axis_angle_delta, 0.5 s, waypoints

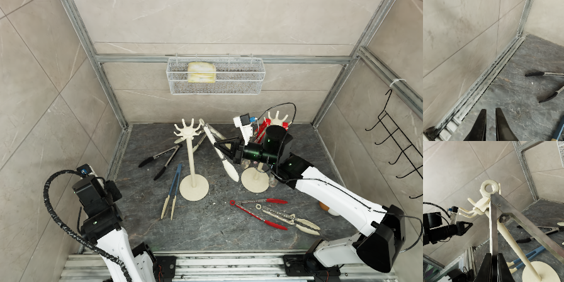R 295 50 373, 33 94 -9, 80 -33 -51, 8. L 204 454 244, 67 48 -57, 59 -81 0, 11. Camera -115 85 886, 64 -2 -77, -1 -100 1

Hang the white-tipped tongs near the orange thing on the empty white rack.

right position: 0.6 0.2 -0.1; rotation: 0.45 -0.36 -0.81 0.9; gripper: 0.0
left position: 0.0 0.0 0.0; gripper: 1.1
